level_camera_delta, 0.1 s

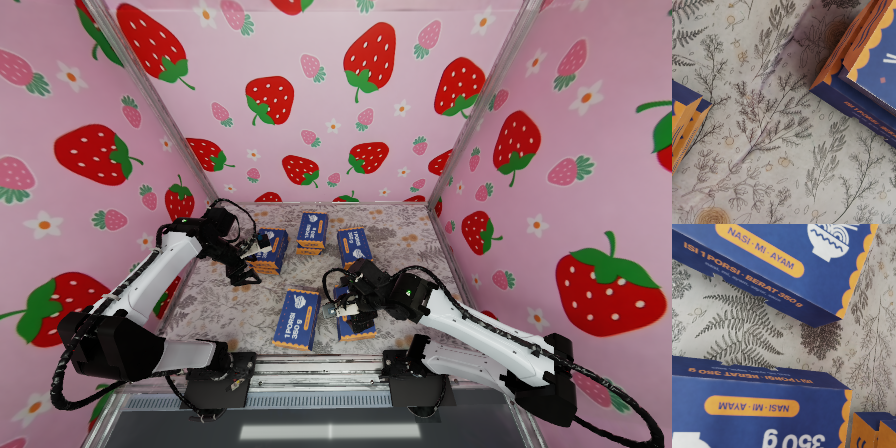R 28 609 203, -48 85 19, -25 -34 91, 95. L -265 605 310, 41 91 4, 41 -15 -90, 94. Camera 800, 0 77 64, 100 0 0

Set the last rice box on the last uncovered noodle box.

done
